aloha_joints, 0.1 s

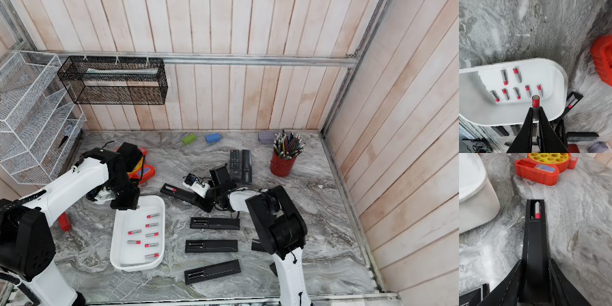R joints 30 123 70 5 -29 -29, 402 17 20, 27 72 -64, 94 -35 1, 40. L joints -17 102 82 -70 2 -109, 312 202 108, 0 -4 -100, 100 4 0, 9. Camera -86 -97 879, 64 -1 -77, 2 -100 3
[-0.297, 1.775, 1.432, -1.217, 0.039, -1.904, 0.10, 0.521, 2.142, 1.225, 0.087, -0.505, -0.507, 0.43]

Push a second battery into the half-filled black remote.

[-0.306, 1.854, 1.658, -1.368, 0.077, -1.816, 0.00, 0.521, 2.142, 1.225, 0.087, -0.505, -0.507, 0.30]
